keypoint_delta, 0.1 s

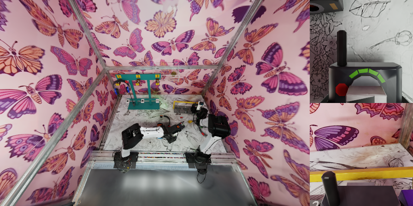R 430 768 573, 10 21 97, 99 6 -12, 64. L 133 840 265, 34 93 14, 39 -1 -92, 64. Camera 872, -2 78 63, 100 2 0

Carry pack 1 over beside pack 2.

R500509502512494500483492505 L495502499506495530504494499
